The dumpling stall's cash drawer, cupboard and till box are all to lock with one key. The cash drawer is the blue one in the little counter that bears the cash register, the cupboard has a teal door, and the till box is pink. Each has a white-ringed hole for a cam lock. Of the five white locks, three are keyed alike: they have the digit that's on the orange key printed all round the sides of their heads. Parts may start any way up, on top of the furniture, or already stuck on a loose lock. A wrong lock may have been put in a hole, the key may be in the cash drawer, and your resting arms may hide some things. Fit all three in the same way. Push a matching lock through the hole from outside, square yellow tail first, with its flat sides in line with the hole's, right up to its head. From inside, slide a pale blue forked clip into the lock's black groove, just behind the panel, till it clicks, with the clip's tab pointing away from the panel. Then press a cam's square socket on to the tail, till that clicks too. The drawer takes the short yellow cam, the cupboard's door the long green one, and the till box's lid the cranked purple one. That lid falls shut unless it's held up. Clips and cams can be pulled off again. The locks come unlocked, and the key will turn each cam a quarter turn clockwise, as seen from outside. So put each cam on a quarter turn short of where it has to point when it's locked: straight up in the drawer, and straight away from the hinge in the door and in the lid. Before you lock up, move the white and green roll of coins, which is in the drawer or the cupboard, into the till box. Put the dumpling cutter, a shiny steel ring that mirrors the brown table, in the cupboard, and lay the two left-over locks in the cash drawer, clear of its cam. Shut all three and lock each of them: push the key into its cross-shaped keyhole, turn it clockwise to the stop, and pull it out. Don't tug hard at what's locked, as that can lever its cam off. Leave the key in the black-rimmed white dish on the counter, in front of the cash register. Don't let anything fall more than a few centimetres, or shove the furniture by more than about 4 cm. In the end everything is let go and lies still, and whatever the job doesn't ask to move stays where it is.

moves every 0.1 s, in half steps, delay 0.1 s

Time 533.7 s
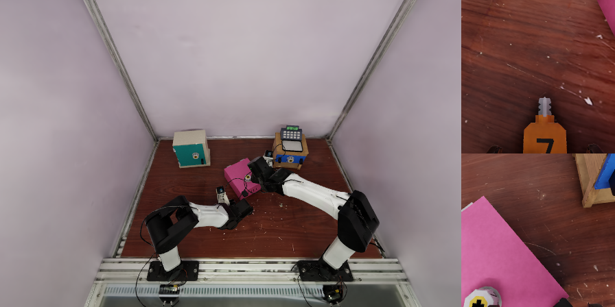C549 R535681375506570572598510483056 L484714350476567570595503531057

L507512500494502494500
L510508501496502493500
L512508500496502493500
L509508499496502493500
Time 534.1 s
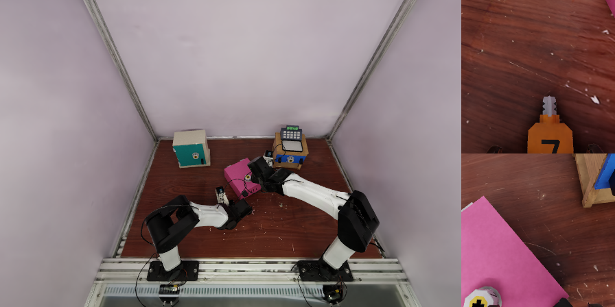C549 R535681375506570572598510483056 L484715350476568569595503530057

L509508499496502493500
L509506499
L507504500
L504502500
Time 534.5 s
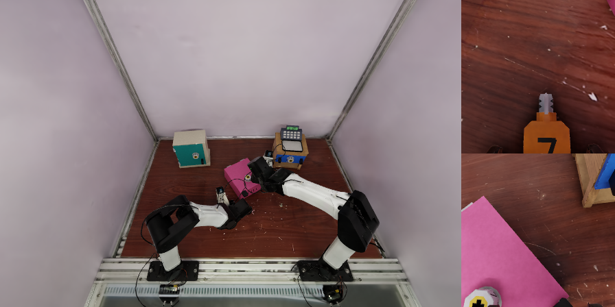C549 R535681375506570572598510483056 L485716350478570568595501530057

hold
hold
hold
L500498500501500502460
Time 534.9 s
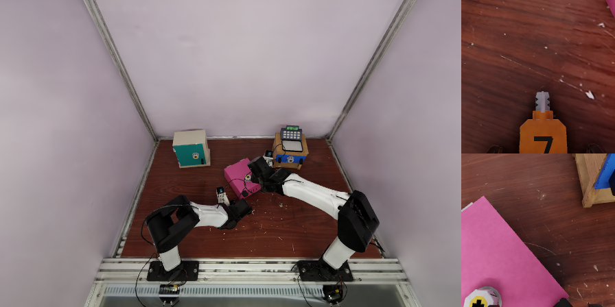C549 R535681375506570572598510483056 L485716350478570568596501530057

L500498500501500502460
L500498500500500500461
L500498500500500500471
L500498500500500500471
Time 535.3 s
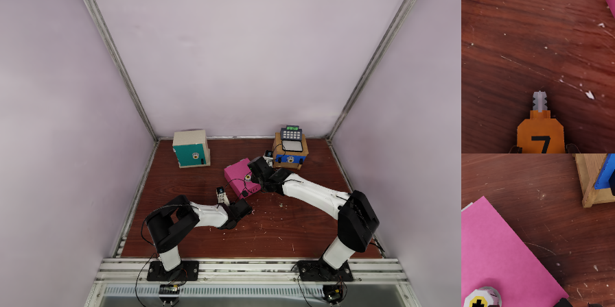C549 R535681375506570572598510483056 L485716350478570568596501530029

L500498500500500500471
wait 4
L506468506503500498490
L512436509504500495490
L508434507500500493490
L506440506497502488490
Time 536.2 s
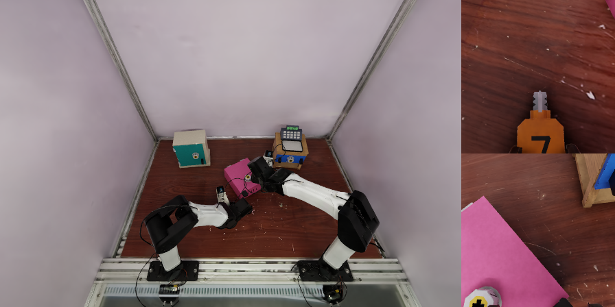C549 R535681375506570572598510483056 L486711350479570568596501529029

L499456522489504469490
L496468541482508453490
L482454576487510434490
L475442593497514423490
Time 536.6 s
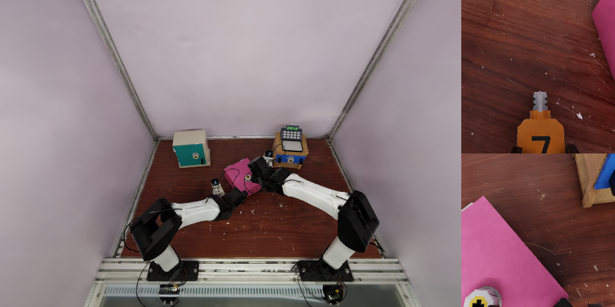C549 R535681375506570572598510483056 L481706357490577562593486533029

L464428602511522424490
L464416604527530427490
L460416595538538434490
L457416590546544441490
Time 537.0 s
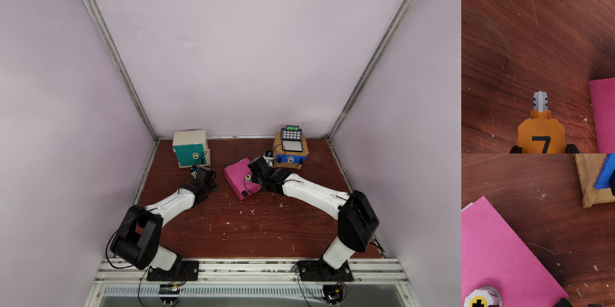C549 R535681375506570572598510483056 L466699373515574565582454534029

L460416574552546454490
L463414563555546463490
L479436547546538476490
L486456536535530484490
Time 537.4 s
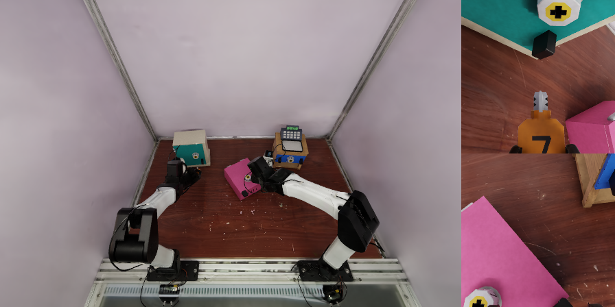C549 R535681375506570572598510483056 L453692383535557574573434516029

L500474535522520490490
L501480541513512495490
L506474538512510497490
L506462534515508498490
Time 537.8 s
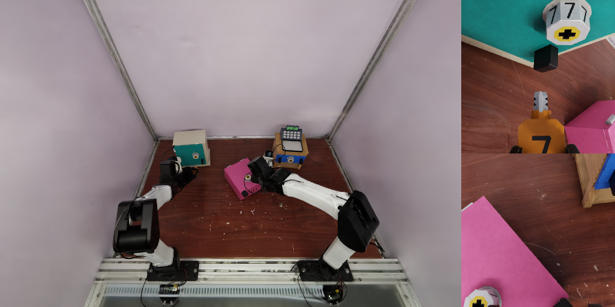C549 R535681375506570572598510483056 L451694386541555573571431512029

L506460522515508498490
L506466518515506498490
L506468518513506499490
L506468518513506499490
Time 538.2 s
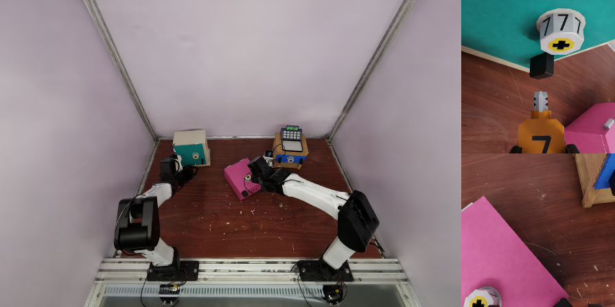C549 R535681375506570572598510483056 L451693387542554573571431511029

L506468518513504499490
L503476512511504498490
L502486508507502500490
L500492504
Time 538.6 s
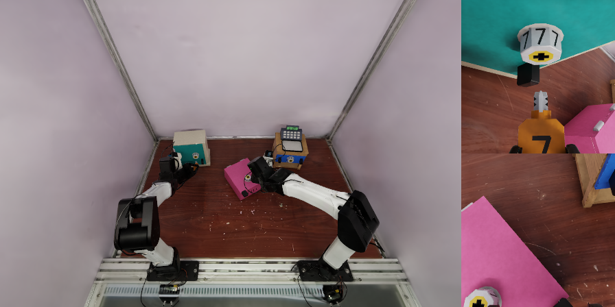C549 R535681375506570572598510483056 L452690389544551574571430506029

L499496503
hold
hold
hold
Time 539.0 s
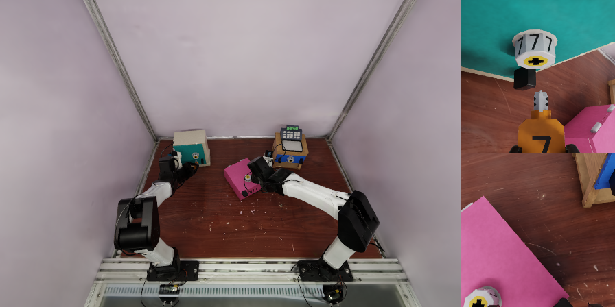C549 R535681375506570572598510483056 L452689389544550575571430505029

hold
L498502504499500498490
L496502509496500498490
L495500515
L493502516495498496490
L495508507494498497490
L496512505494498497490
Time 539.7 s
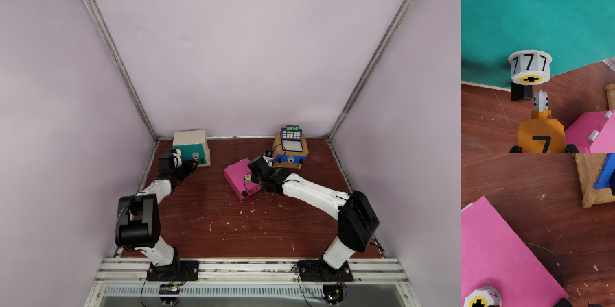C549 R535681375506570572598510483056 L451687393544548576571430504029

L497512506494498497490
L497510506494498497490
L497510502494498497490
L498510497494498497490
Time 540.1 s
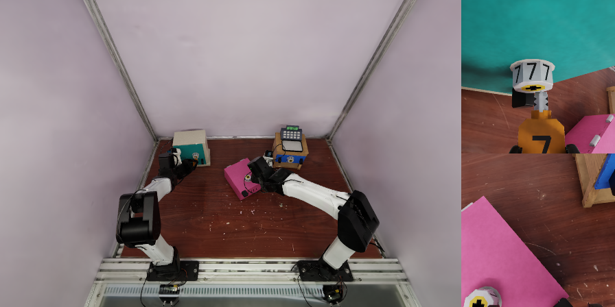C549 R535681375506570572598510483056 L451688394544548576571430504029

L498510497494500497490
L500512496494500497490
L500512496494500497490
L499512494494498497490
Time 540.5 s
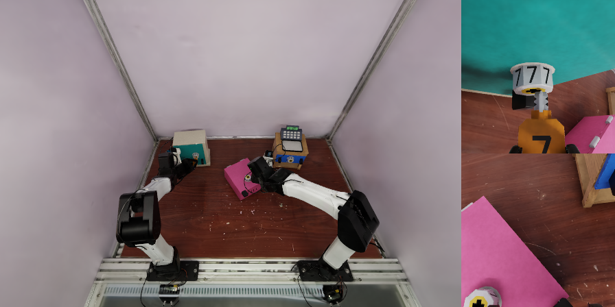C549 R535681375506570572598510483056 L450688394544549576571429504029

L500508496
L500506496
L501504497
hold
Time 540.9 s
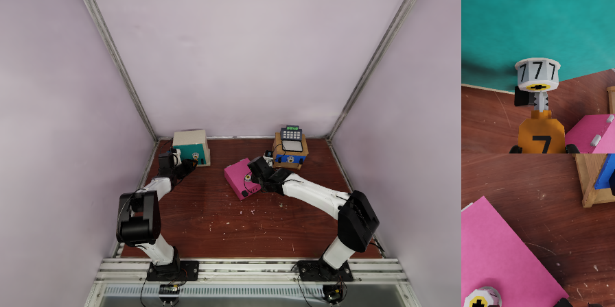C549 R535681375506570572598510483056 L450689394544550575570429506029

hold
L498504501
L498504504
L498506504
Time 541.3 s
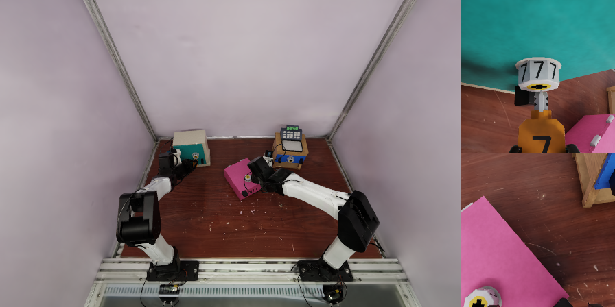C549 R535681375506570572598510483056 L450689394544550575570429507029

L496502505
L497498506
L499496505
L500494507
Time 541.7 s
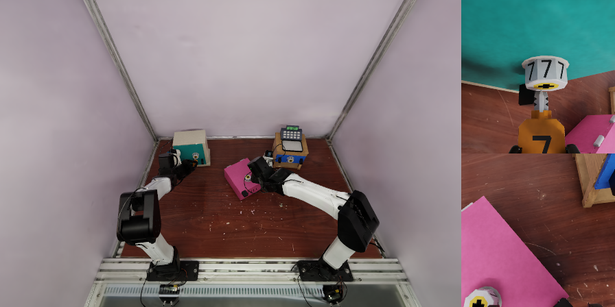C549 R535681375506570572598510483056 L450690394544551574570429508029

L499494510
L499492510
L500494507
L500494504
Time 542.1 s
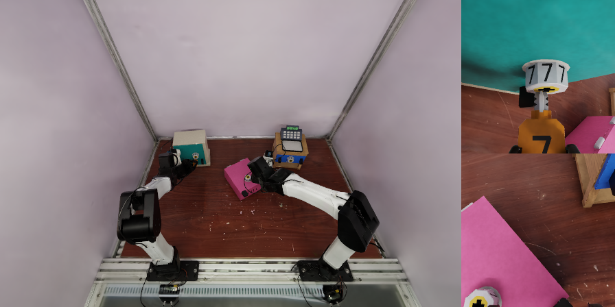C549 R535681375506570572598510483056 L450690395544550574570429507029

L500494504
L500494504
L500494504
L499498503
hold
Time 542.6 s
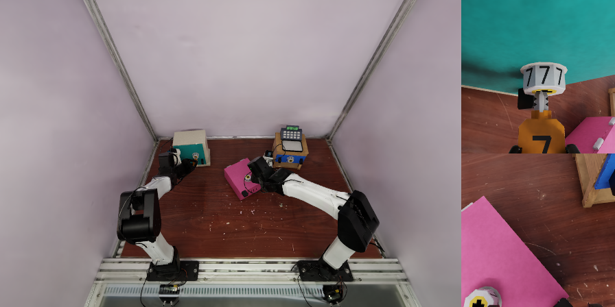C549 R535681375506570572598510483056 L450689395544550575570429507029

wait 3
L501498502
hold
L500498504
L500498504
L501498506
L500500504
hold
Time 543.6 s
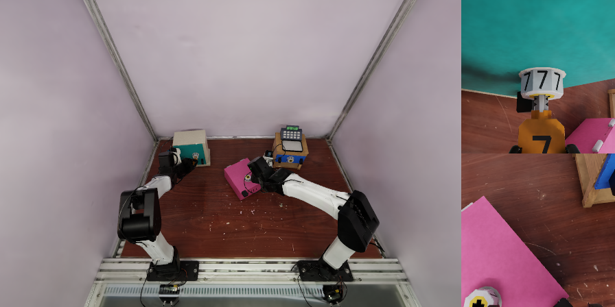C549 R535681375506570572598510483056 L450689396544550575570428507029

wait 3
L500500504500502500490
L500500507498504501490
L499500510
L497500511
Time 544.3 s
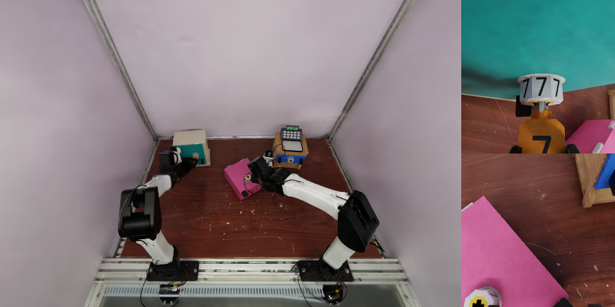C549 R535681375506570572598510483056 L450689398545550574570429506029

L496500505
hold
L500496496502500515490
L501494495502500531490
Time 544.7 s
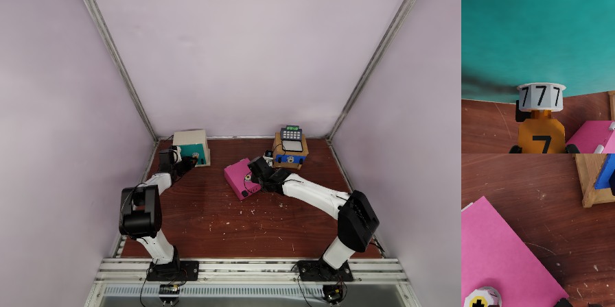C549 R535681375506570572598510483056 L450689398545551574570429506029

L499494494499498542490
L492494493497496550490
L489492493496496553490
L486492492495496556490
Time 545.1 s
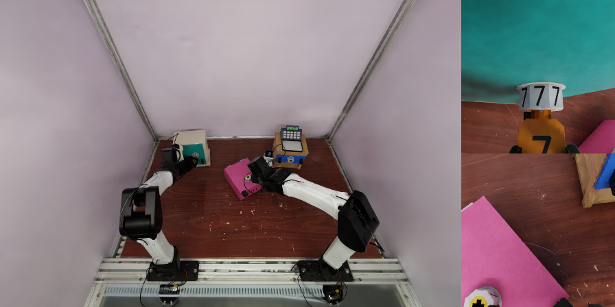C549 R535681375506570572598510483056 L450689398535559573582444506029

L486502492494496557490
L484510493492494558490
L484508493493494560490
L484506493493494560490
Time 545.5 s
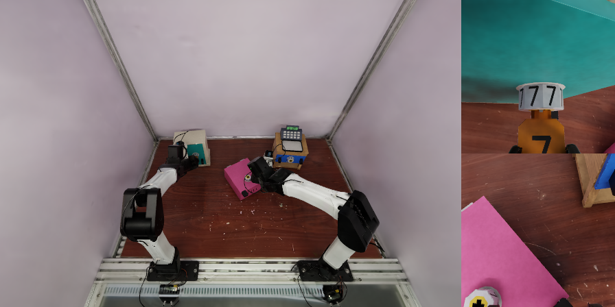C549 R535681375506570572598510483056 L450689398520567571594466506029

L482504492493494560490
L482502492493494560490
L482502492492494558490
L482500492492494558490
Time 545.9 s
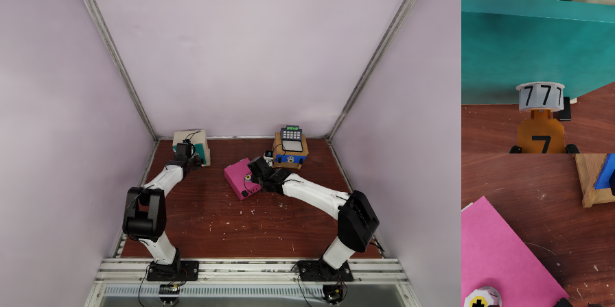C549 R535681375506570572598510483056 L450689398501571570599492507029

L482498492494494557490
L482496492495494559490
L483494494495494559490
L483492494495492559490
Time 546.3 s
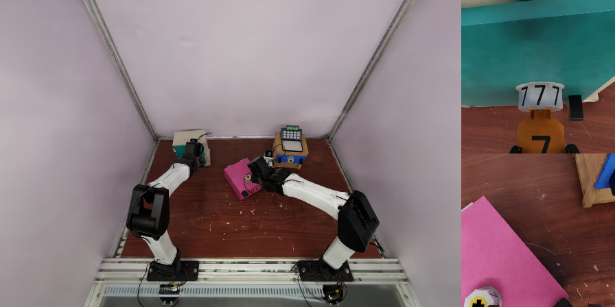C549 R535681375506570572598510483056 L450689398483571569598517506029

L486486499498492557490
L488480503503492556490
L488478503504492555490
L489476502504492555490
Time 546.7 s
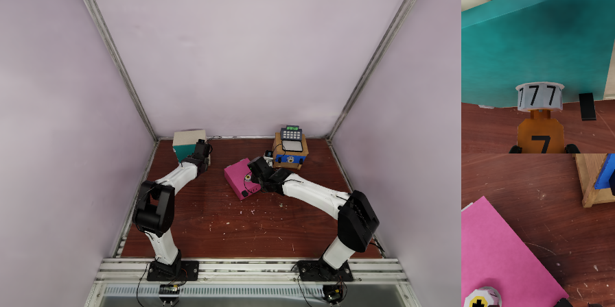C549 R535681375506570572598510483056 L450689398468567567592539506029

L490476503503492556490
L492474502503492556490
L492474502504492555490
L494472501504492555490
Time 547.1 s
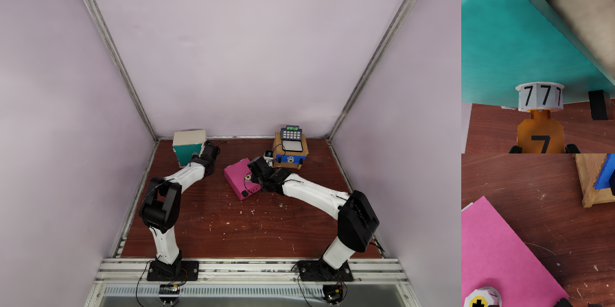C549 R535681375506570572598510483056 L450688398450556566577563504029

L494480497505492548490
L492486493503494540490
L492490491502494531490
L491494489501494530490
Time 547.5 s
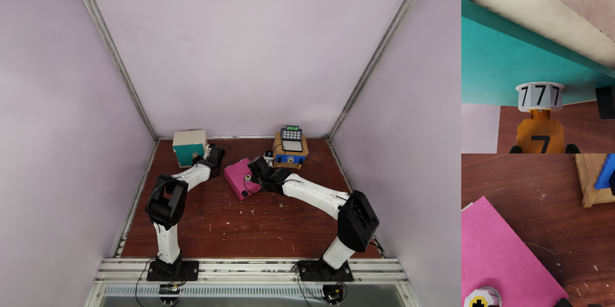C549 R535681375506570572598510483056 L450688398441547565564577502029

L492498486502494524490
L493500488501494522490
L495502487502494520490
L496504486500496521490
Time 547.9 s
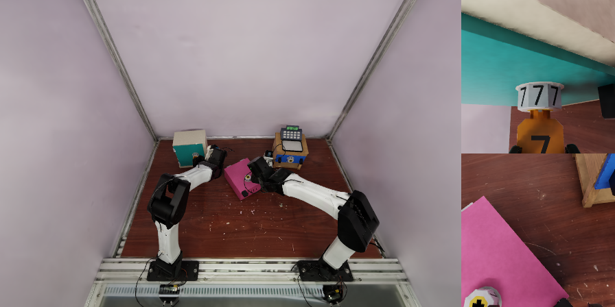C549 R535681375506570572598510483056 L450688398437543565558582502029

L496506486499496519490
L496506486500496516490
L496506486499496514490
L496504486499496514490
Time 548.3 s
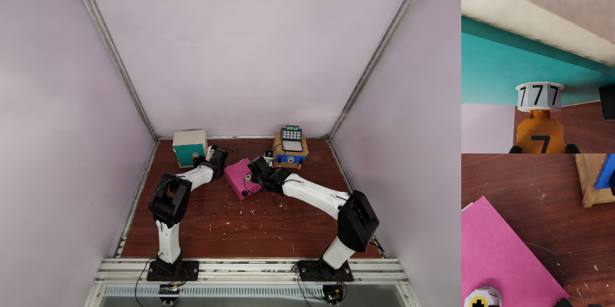C549 R535681375506570572598510483056 L450688398436541565556583503029

L496504486499498514490
L496504486499498514490
L500500500500500500490
L500500500500500500490
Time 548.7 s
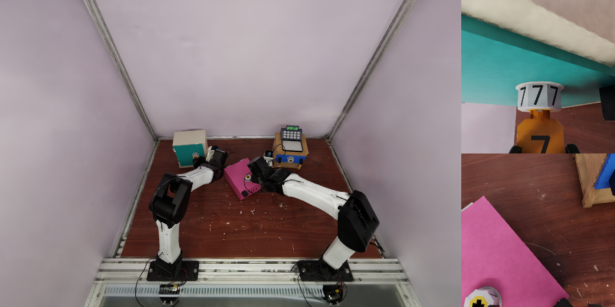C549 R535681375506570572598510483056 L450688398435539566555584504029

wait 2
L498494497500500488490
L494488494499498478490
L491480496499498475490
L487474498501498474490
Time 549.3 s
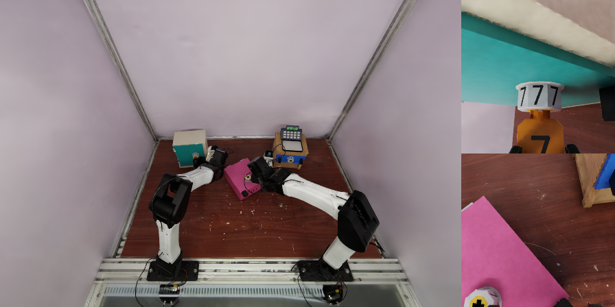C549 R535681375506570572598510483056 L450688398436540565557582505029

L492476498501498478490
L492478498503498482490
L502488483502500483490
L507498468500502484490
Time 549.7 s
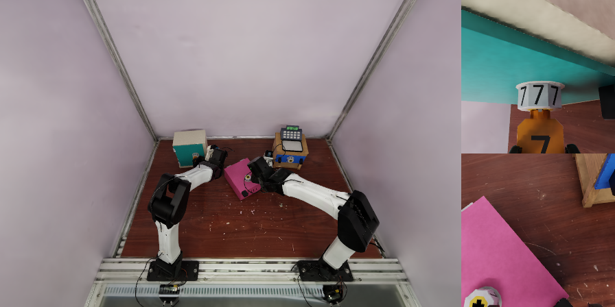C549 R535681375506570572598510483056 L450688398437543564559580504029

L508502463500502484490
L503502457498502485490
L504500459498500485490
L503500466498500485490
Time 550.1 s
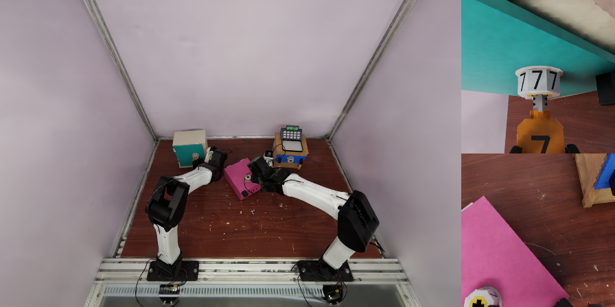C549 R535681375506570572598510483056 L450689393438545564561579503029

L503494470501500486490
L502490471503500485490
L501488474503500485490
L499488487504498486490
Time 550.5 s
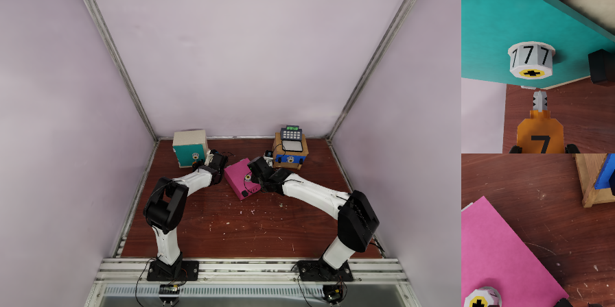C549 R535681375506570572598510483056 L450690390439546564561579502029

L494488497504498486490
L490490503504496486490
L490490506504496486490
L494490506504496486490
L494490506504496486490
L494490506504496486490
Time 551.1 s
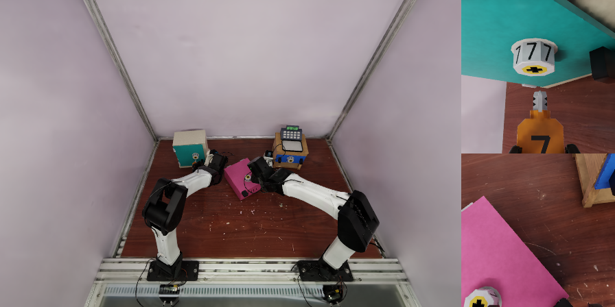C549 R535681375506570572598510483056 L450689390439546564562579502029

L495492503504496486490
L495494503504498486490
L497492502503498489490
L498492501502498492490
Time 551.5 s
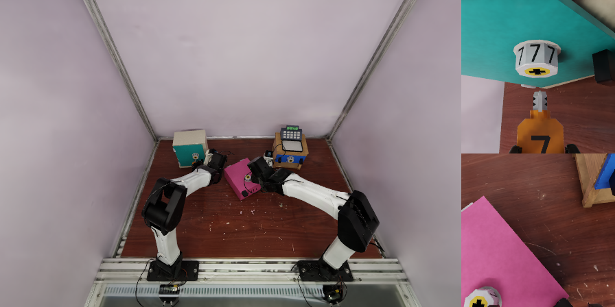C549 R535681375506570572598510483056 L450689391440548564564577503029

L500488500504500495490
L500488500
L499490498
L499494498
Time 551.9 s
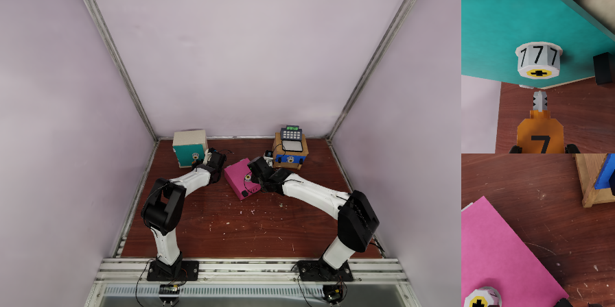C549 R535681375506570572598510483056 L450688391441549564566575504029

hold
hold
L499504498
L499504498
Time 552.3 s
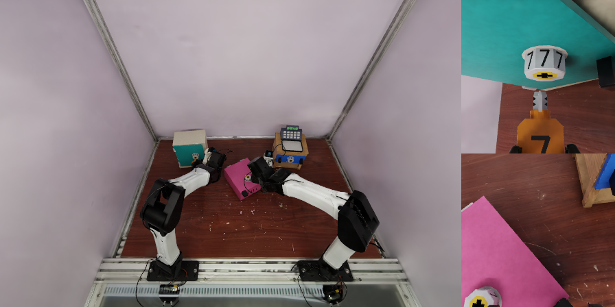C549 R535681375506570572598510483056 L450688391441549565567574505029

L498506497
L498504497
L498504497
hold
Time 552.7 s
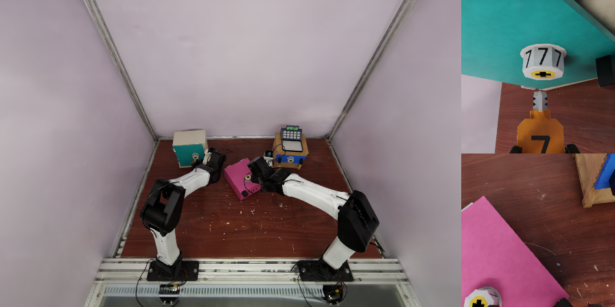C549 R535681375506570572598510483056 L450688391441549564567574505029

hold
hold
hold
L499496510
L498494520503502501490
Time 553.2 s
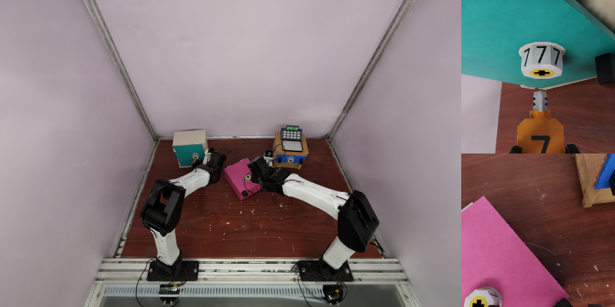C549 R535681375506570572598510483056 L450688391441549564566575504029

L499492526
L499492526
L502496527
L501498530
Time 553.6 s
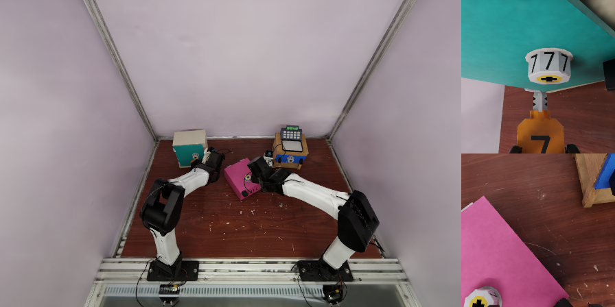C549 R535681375506570572598510483056 L448687392441548565566575505029

L503502529
L502510520499500498490
L504518511496500498490
L505520509495500499490
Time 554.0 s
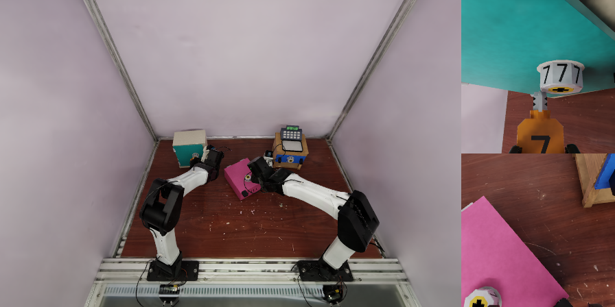C549 R535681375506570572598510483056 L448686394440547565565575506029

L505518509
L505518509
L505518509
L506518510
L506518510
L504516507
L504508502
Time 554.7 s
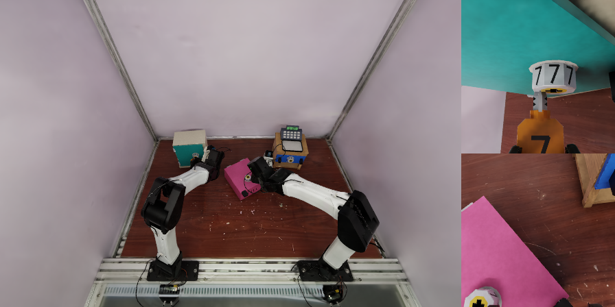C549 R535681375506570572598510483056 L448688394440548564565576504029

L502502503
hold
hold
hold
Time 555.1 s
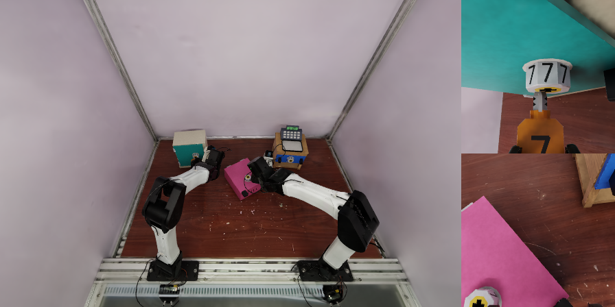C549 R535681375506570572598510483056 L448688395441549564566575504029

hold
L500500504
L501500506
L500500504
L500498504
L500498504
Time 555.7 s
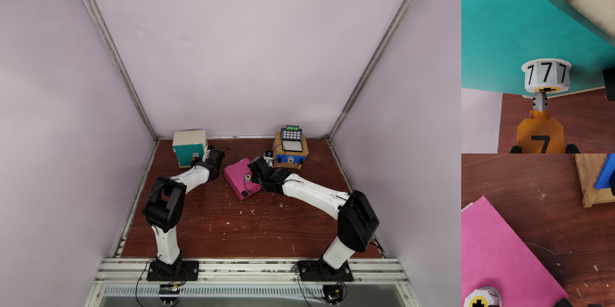C549 R535681375506570572598510483056 L448688395440549564566575504029

L500498504
L500500504
L500498504
L500500504
L500500504
R534496499497502499500 L514490485505500493490
R566492498495504499500 L528480465509500488490
R590484499496510500500 L545496451502498471490
R601468499498512501500 L556510437490498459490
R582460498502510503500 L570510438484494440490
